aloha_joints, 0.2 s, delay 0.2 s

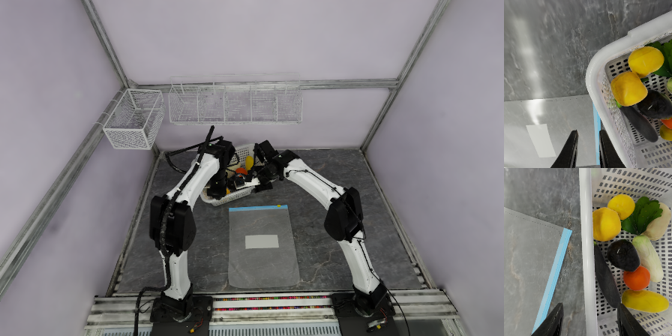R joints 37 132 126 -57 -17 -72, 411 67 142, 17 50 -85, 89 29 35, 53. L joints -19 112 106 -83 -6 -107, 357 197 161, 4 9 -100, 100 -5 3, 22. Camera -116 78 886, 64 -2 -77, -2 -100 0
[-0.338, 1.956, 1.850, -1.448, -0.099, -1.868, 0.23, 0.640, 2.311, 2.200, -1.003, -0.292, -1.255, 0.55]

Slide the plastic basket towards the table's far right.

[-0.250, 1.912, 1.803, -1.414, -0.095, -1.775, 0.23, 0.669, 2.430, 2.298, -0.996, -0.285, -1.259, 0.55]
